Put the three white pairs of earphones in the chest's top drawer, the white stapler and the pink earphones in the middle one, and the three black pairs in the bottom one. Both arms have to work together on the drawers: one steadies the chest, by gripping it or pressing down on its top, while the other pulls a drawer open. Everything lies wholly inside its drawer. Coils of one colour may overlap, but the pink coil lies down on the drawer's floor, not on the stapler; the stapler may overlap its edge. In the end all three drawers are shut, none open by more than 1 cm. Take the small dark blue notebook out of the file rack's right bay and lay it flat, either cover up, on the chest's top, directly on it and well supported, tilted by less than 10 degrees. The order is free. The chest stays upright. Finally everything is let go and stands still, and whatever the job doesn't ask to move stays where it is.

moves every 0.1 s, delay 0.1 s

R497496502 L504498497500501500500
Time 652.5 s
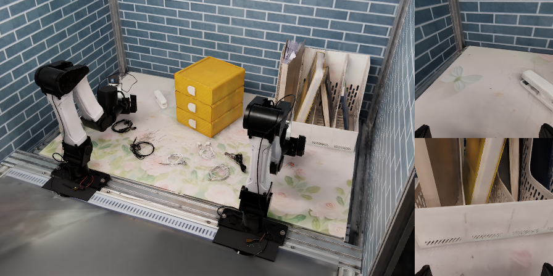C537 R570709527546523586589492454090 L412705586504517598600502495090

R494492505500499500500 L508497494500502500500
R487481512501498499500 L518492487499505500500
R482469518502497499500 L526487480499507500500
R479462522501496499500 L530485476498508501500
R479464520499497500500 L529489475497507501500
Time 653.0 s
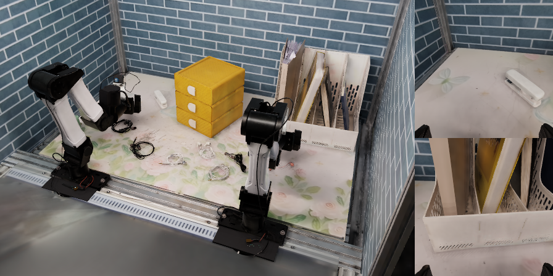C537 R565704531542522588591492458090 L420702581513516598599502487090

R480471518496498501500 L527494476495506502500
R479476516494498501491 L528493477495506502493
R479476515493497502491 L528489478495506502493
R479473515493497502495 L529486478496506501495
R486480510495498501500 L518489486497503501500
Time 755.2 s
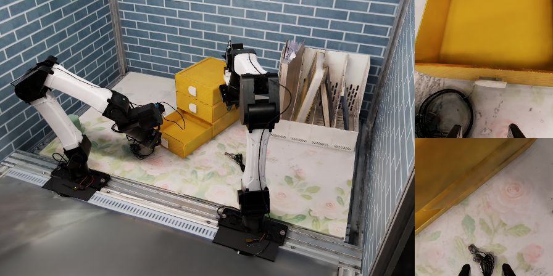C537 R519692540492593536597499522028 L450715525528577558582512445036

R508502480504497500505 L478507497492493519500
R508504482504497500508 L482506498494494514500
R508504483504497500508 L486505499496496510500
R508505484504497500505 L490503499497497506500
R508508486504497500500 L493502500498498504500
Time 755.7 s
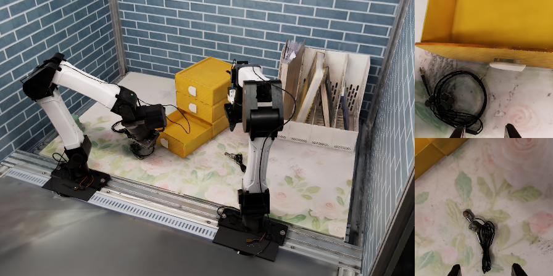C537 R524703525494597524597500525042 L445716524512583554583522448032

R507509488503497500500 L496501500498498503500
R506508492504498500500 L497501501499498502500
R504501500506498501500 L498501501
R503498504507498501500
R503496507508499501500
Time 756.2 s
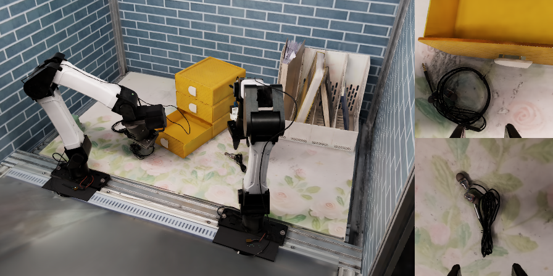C537 R527713514495599514596501527042 L444716524510584553583523449032

R502497507508499500500
R502496508508499500500
R502494510508499500500
R502492512508499500500
R503493512508499500500
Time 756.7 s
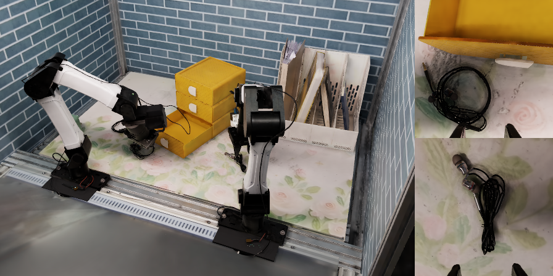C537 R527717510495599510596502528042 L444716524509584553583523449032

R503494512508499500500
R503495510508500500500
R503493512508500500500
R502490514509500500500
R502488517510500500500
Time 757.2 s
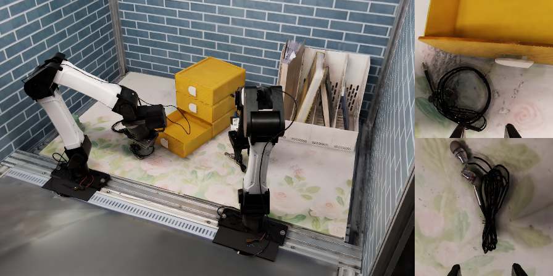C537 R527719508496600507596502529042 L444716524509584553583523449032

R502488517510500500500
R502488517510500500500
R502487516509500500500
R502488514508500500500
R501490511506500500500
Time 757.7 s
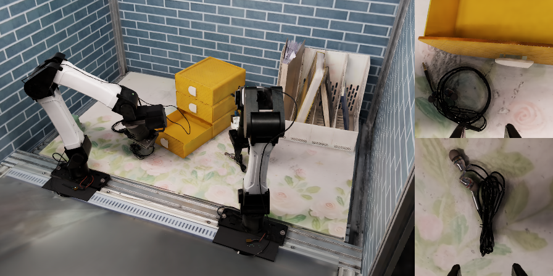C537 R528718509496599511596501529042 L444716524509584553583523449032

R500493509504500500500
R500495507
R500497504
hold
hold
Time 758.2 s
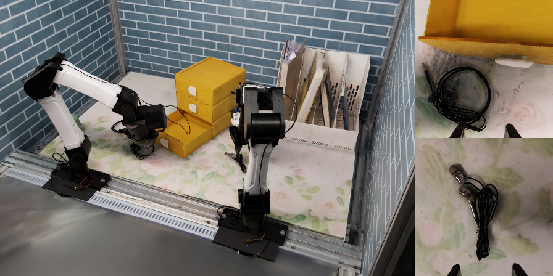C537 R528716512495599516596500529042 L444716524509584553583523449032

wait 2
R500505500 L501503504
R499510501 L501507508500499500500
R499522503 L503516515500498501500
R498534504 L505525520
R498544501 L505534518500500500500
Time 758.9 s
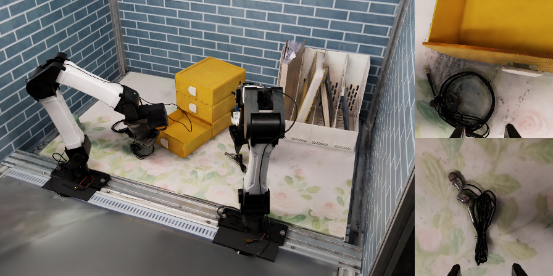C537 R528717514495598518596499529042 L444718528507584554585523453032

R498545500 L505537513
R499538501 L508534506499503498500
R499532502 L509530503499503497500
R499525501 L508522501499503497500
R499520500 L506516499500503497500
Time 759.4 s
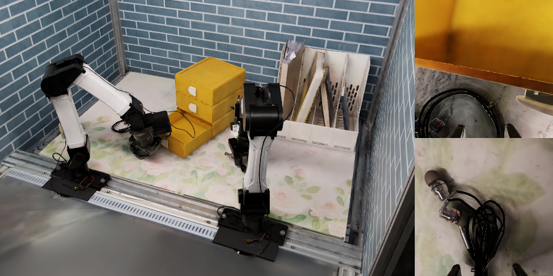C537 R528730514496599516596500529042 L444731533504584553585525454032

R499514498 L504509499500503497500
R499511496 L500509498
R499510494 L497509497
R499511492 L496509496498502502500
R499511491497501500500 L495509496498502502500
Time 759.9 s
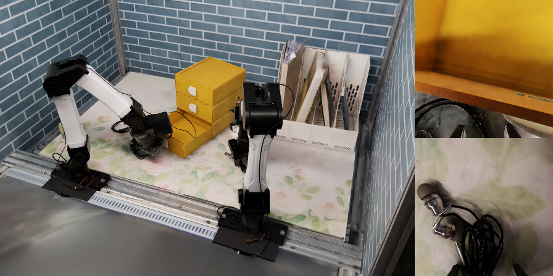C537 R528732516495598518596499529042 L447732533508583555586522454032

R499509491497500500500 L495509496498502502500
R499507494498500500460 L495508496498502502468
R500507494498500500460 L495508496498502503468
R500504493497500500479 L494507497498501503486
R501504492497499499490 L496507496498501502500
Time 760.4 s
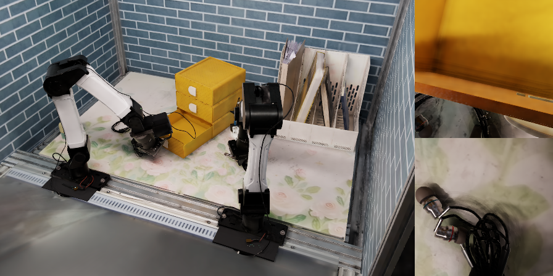C537 R527733516494598519596500528011 L447732534508583555586523454004

R500504492497499499490 L496507496498501502500
R500504492497499499490 L496506496498501502500
R500502492497499499490 L496504496498501502496
R500499492497499499490 L496501496498501502496
R501491491497499499490 L495493494498501502496
R501483491497499499490 L495485492497501502496
R501470491 L496473487
R501458493 L497462485
R501453497 L502456484
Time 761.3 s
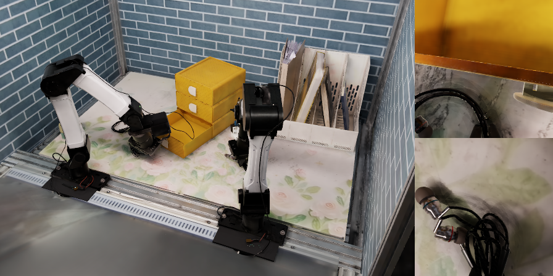C537 R528730513495599515596501528011 L444730531505585552584525452004

R501456495 L500458484501498498496
R502467491 L496468487501498499496
R502476490 L495475491502497499496
R502484492 L496481496502497499496
R501487496 L499483499503497498496
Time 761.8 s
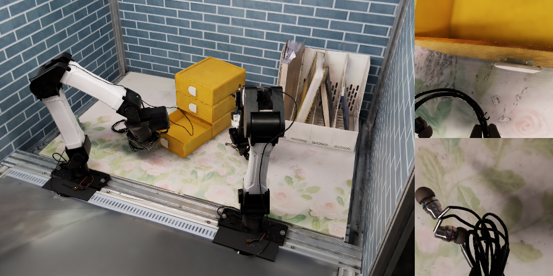C537 R528718512495599516596500528011 L445720526506586551583524450004

R501489499 L503485501503498496496
R501488501 L504485502503498496496
R501488503 L505486502503499495496
R501488503 L506486502503499495496
R500490503 L505487502503499496496
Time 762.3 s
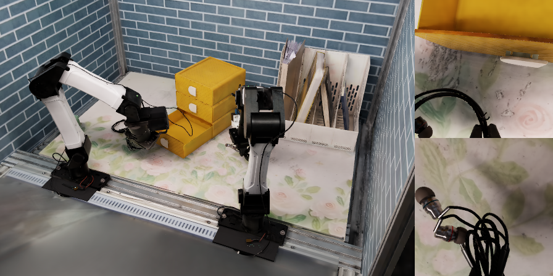C537 R528717511495599514596501529011 L444719525505586551584524451004

R500494501 L504491503503499497496
L501495503
L499499502
hold
hold
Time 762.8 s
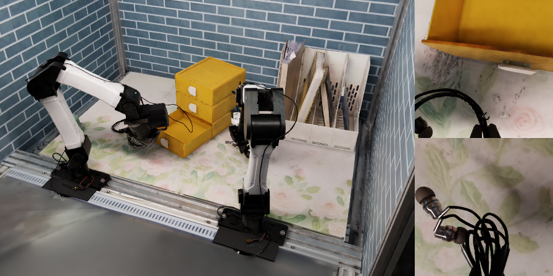C537 R528715512495599516596500529011 L445716526507584553585522453004

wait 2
L501496500499500501496
L502490501498500501496
L507478504495500502496
L512468506493500503496
L519460511489500504496
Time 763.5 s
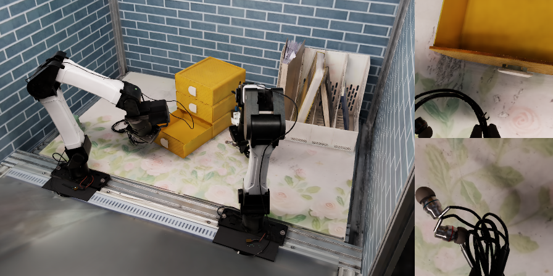C537 R528715512495599516596500529011 L447711527507584553586522454004

L522460513486502507496
L528467516485504509496
L532473516484505510496
L532484514486507508496
L531491513487508506496
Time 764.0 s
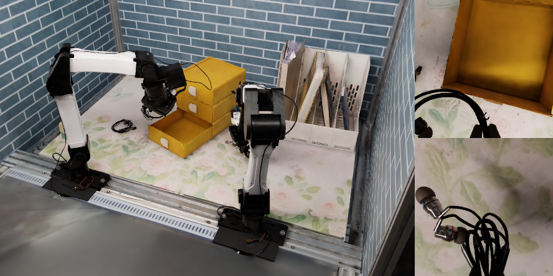C537 R528715512495599516596500529011 L461692536507589545587517454004

L526497510489508504496
L529502511491509500496
L533508513493510496496
L529520512495511492496
L527528511498512487496
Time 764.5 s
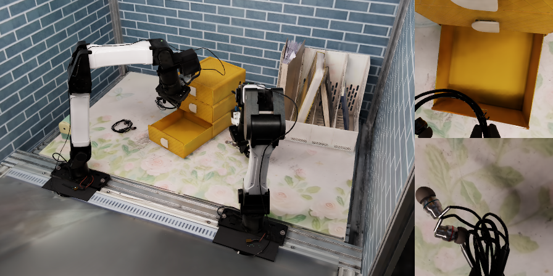C537 R528715512495599516596500529011 L472689542509592538583514446004

L520537507501511486496
L514537504503510484496
L517530505504508483496
L519527507504506483496
L521528508503505485496
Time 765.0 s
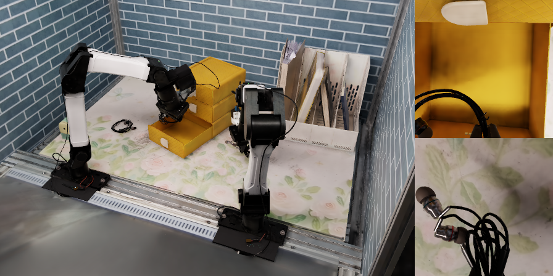C537 R528715512495599516596500529011 L472705543519591538579509439004

L518530507501504488496
L517529505500503490496
L517530505500503491496
L515530504500503494496
L512531503499503496496
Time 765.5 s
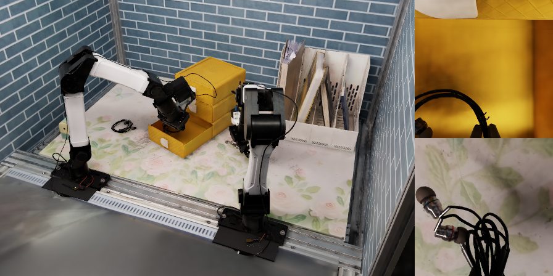C537 R528715512495599516596500529011 L474716544527587540579504438004

L510524502498503496496
L509518502498503496496
L508512502498503496496
L507511502498502497496
L505510501498502498514
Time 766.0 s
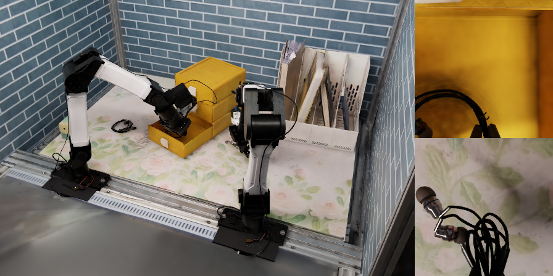C537 R528715512495599516596500529011 L476721544529586541578503438004

L504511500498502499513
L503511500497502500510
L502511500497502500500
L501507499497502500500
L501499499
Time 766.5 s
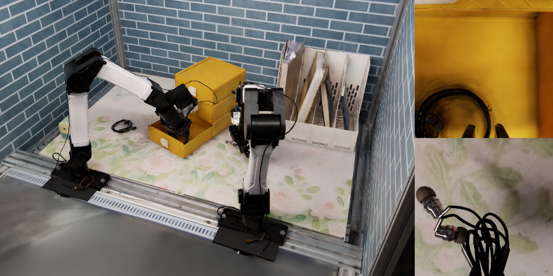C537 R528715512495599516596500529011 L476723545530587540578502438015

L502484499
L502472499
L499456501
L497441503
L484438506
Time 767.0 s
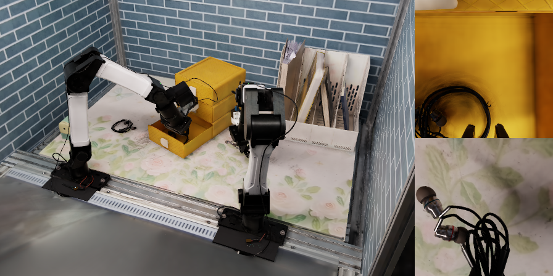C537 R528715512495599516596500529011 L476719545530588538577501437015

L471444507
L459462508499502502500
L454475508498503503500
L457484507498504503500
L456494505497504503500
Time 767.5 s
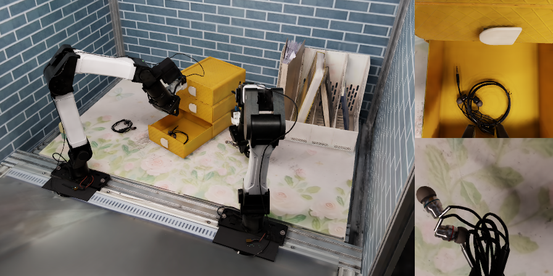C537 R528715512495599516596500529011 L465702550532586540579500438015

L456499505497505503500
L456501506497505503500
L457501507498506502510
L459501507498506501510
L460503507498506501506
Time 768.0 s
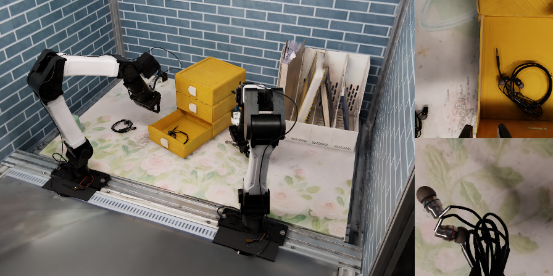C537 R528715512495599516596500529011 L447703556528588537579501439022

L474501503499506500500
L475502503498507500506
L473502504498507500506
L464504509498506500500
L475501503499506500500
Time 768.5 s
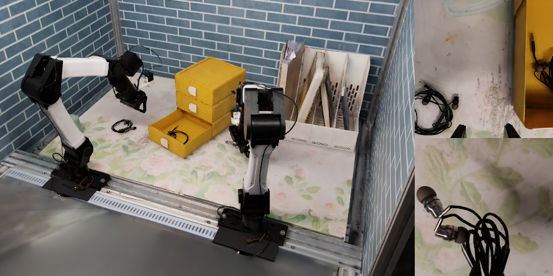C537 R528715512495599516596500529011 L432706562526590535579501438031

L477502502499507500507
L475502503498507500507
L466505508497506500500
L476503504498505500500
L479507503497507501500
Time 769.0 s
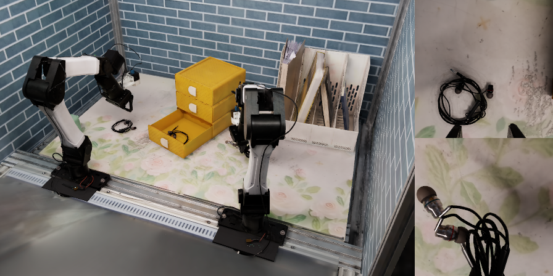C537 R528715512495599516596500529011 L418708567524591534579502438037

L480510503496508501500
L474512506495506501500
L480508504496506500500
L487505503497506500500
L492501504498506499500
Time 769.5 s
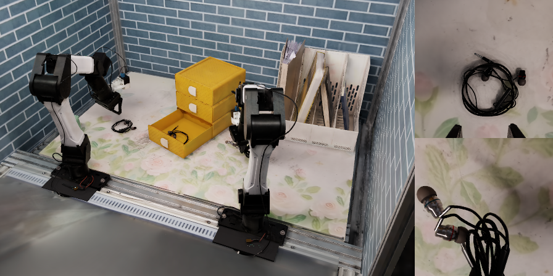C537 R528715512495599516596500529011 L407713570522593529577502436037

L492501505498505499500
L493499506499504499500
L496496506500504498500
L498495506500503498500
L498495506500503498500
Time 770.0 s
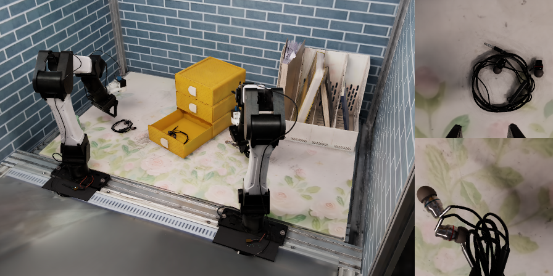C537 R528715512495599516596500529011 L403717571521594525575501434037

L498496506500503498500
L497496506500502498500
L500494505
L502492504501502498500
L504491504501502498500
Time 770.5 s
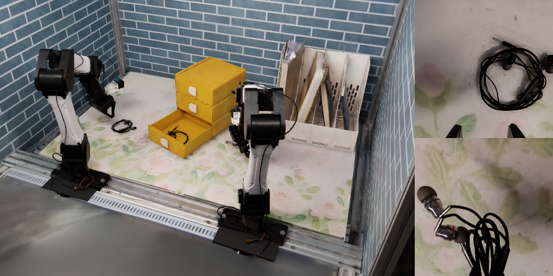C537 R528715512495599516596500529011 L400718572520595524574501433037

L504491504501502497500
L504491503501501497500
L504492503501501497500
L504494501
L503496500
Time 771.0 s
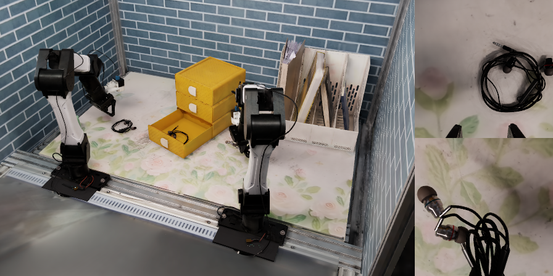C537 R528715512495599516596500529011 L401717573522594525573501432037

L502498499
hold
hold
hold
hold
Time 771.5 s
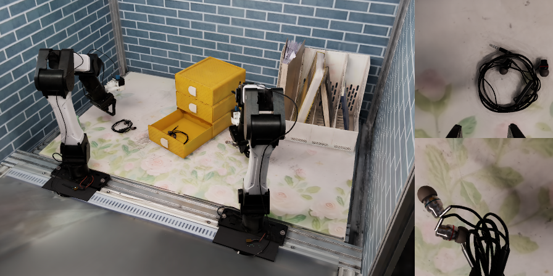C537 R528715512495599516596500529011 L401716573523594524573500432037

R497497501 L502498498502500500500
R493494502 L504497496503500500500
R482487505502499501490 L510496489507501501500
R471482506503497502490 L516497482510502501500
R463480507503497502490 L519501478512502502515
R461480508503498502490 L517502482513500502515
R461481508502499502490 L514503487513498503508
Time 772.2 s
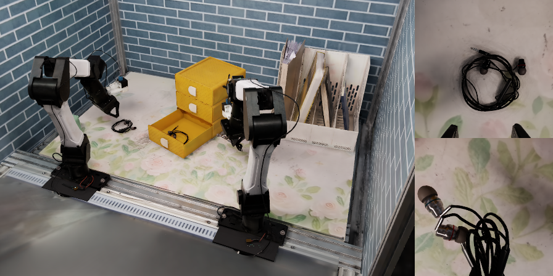C537 R519709516493597521594499534011 L407714567525591532569506428048

R462485510501500501490 L512505491513498503500
R463488511500500501490 L510506493513497504500
R463489513501500501490 L509507494514497504500
R475493508 L505505498511496503500
R475493509500501500490 L500503503508495502500
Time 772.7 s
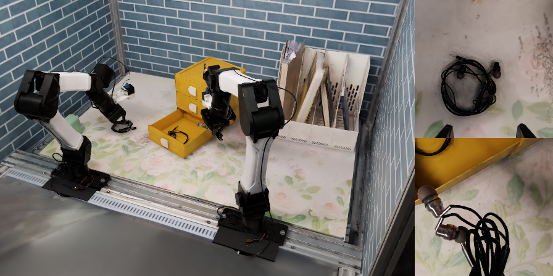C537 R502703522489596524592500539011 L413715560524587543566518427052

R472493512500501500490 L497501507505494501500
R464492517500499500490 L496503506504495501500
R473495512 L497504504503496501500
R475496512500500499490 L497503503502497501500
R474496514 L499501502
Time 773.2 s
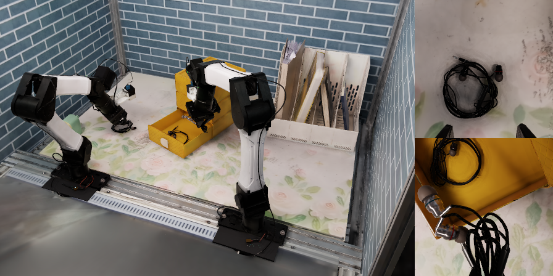C537 R490699528488596526591501541011 L413716561522585547568521430052

R466494520500499499490
R464495522499498499490
R467497522
R473499518498499498490
R477504519496498497490
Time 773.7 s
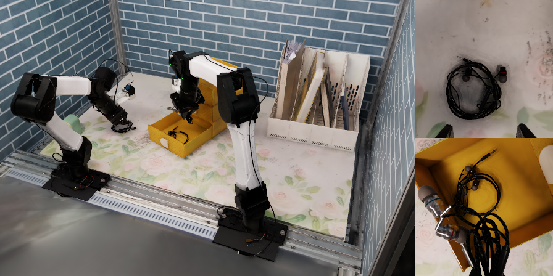C537 R476697538486595527590501543011 L413716561521584549569523431052

R478508520495497496490
R487516519493496496490
R497526513491495495490
R510535502490494494490
R517539499491493494490
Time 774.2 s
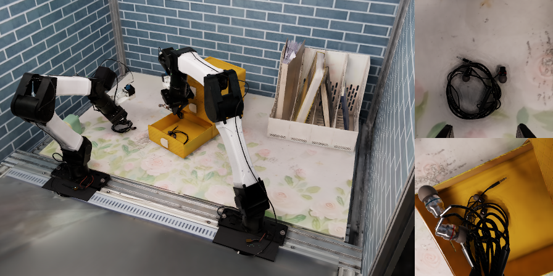C537 R469701548489597523589500546011 L413716561521584549569523431052

R519541496493495496490
R515545495494495498490
R506542496497496500490
R499535500500496502490
R495527503502497503490
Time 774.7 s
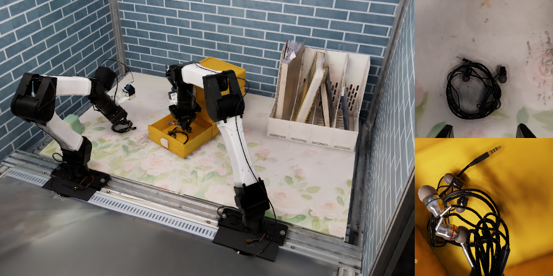C537 R476717547495599513587498549011 L413716561521584549569523431052

R495523504502498503490
R496518503501498502490
R497515501
R497512499
R499512496
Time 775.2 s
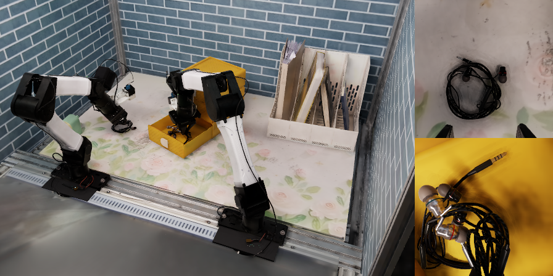C537 R475722548493598516587498549011 L413716561521584549569523431052

R500511495497498500514
R500511495497498500513
R500510494497498500511
R500510494497499500500
R500506495497499500500
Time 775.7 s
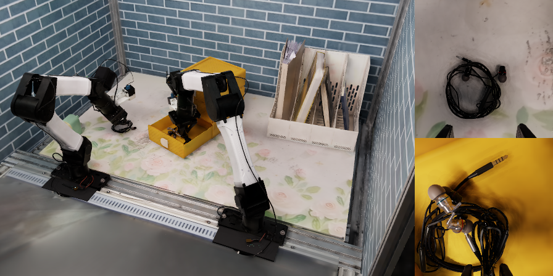C537 R475723548492598516587498550023 L413716561521585549569522431052

R500499497
R500485498
R500474499
R499473500
R500473499
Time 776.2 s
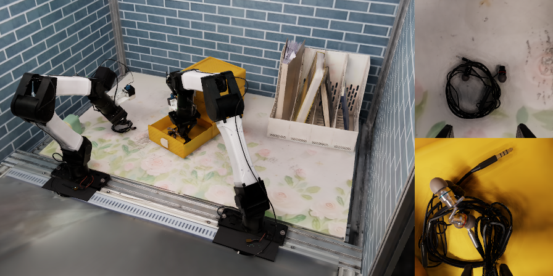C537 R475722548492599514586499551023 L413716561521585549569522431052

R501476496
R502476496
R501476498
R501479498
R501482498
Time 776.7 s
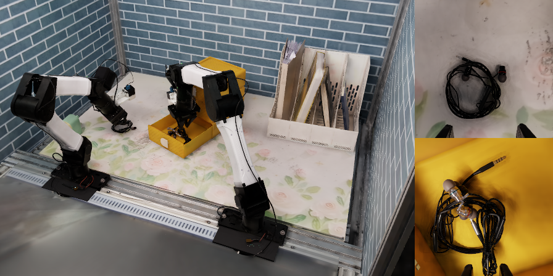C537 R474716548492599514586499551023 L413716561521585549569522431052

R501483497
R501483498
R500482498
R500483499
R501488498
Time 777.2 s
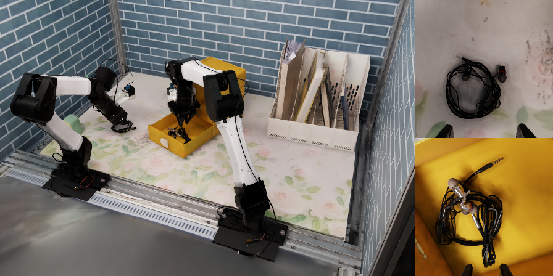C537 R475712548492599514586499551023 L413716561521585549569522431052

R501490498
R500491499
R500491499
R500491500
R500493500
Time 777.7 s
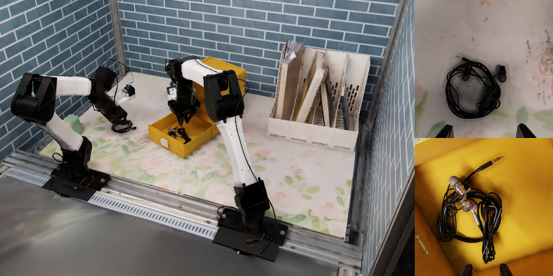C537 R475711548493599513586500551023 L413716561521585549569522431052

R500494500
R500495500
R500496500
R500497500
R500497500
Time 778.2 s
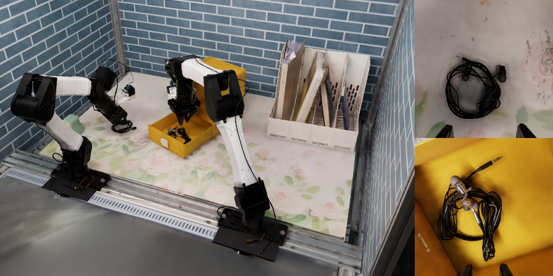C537 R475710547493599513586500551023 L413716561521585549569522431052

R500497500
R500497500
R500497500
R500497500
R500497500
R500497500
R500498500
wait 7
R501499496501500500500 L501503504
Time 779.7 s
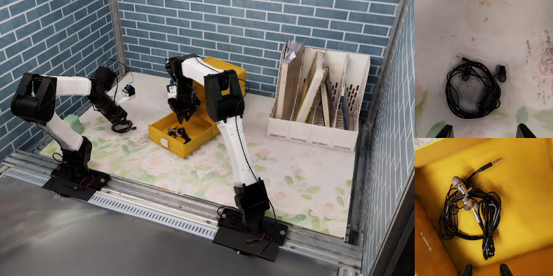C537 R475709547492599514586500551023 L413716561521585549569522431052

R503495493501501499500 L503507507
R509487484504503499500 L506517513
R514478479507505498500 L509525518
R522475474509507498500 L509527518
R525473477512508497500 L509522518504500498500
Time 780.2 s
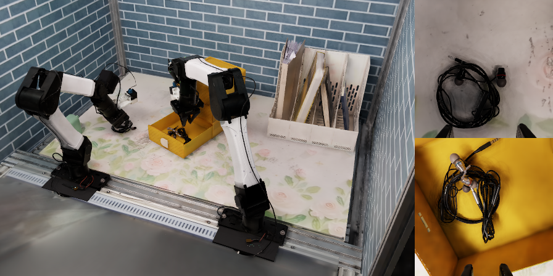C537 R479706541493599515587499549023 L414723563520587545568521430052

R526478482512508497500 L508516517505500498500
R530484487512509496500 L507512515506500497500
R534487491512509496500 L506511513505499498500
R539489492512510496500 L504512510504499498500
R544489496513510496505 L504509509503499498500
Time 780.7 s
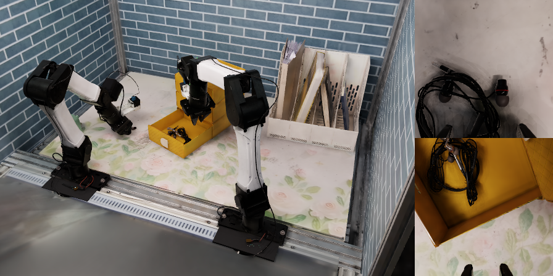C537 R490698530496596528590491543023 L415731565521586546568521430052

R546489500513510496505 L502508507
R546489502513509496500 L500510502
R532493505510506496500 L499510499
R532494505510505496500 L498510497
R535495505510505496500 L497510495497499501500
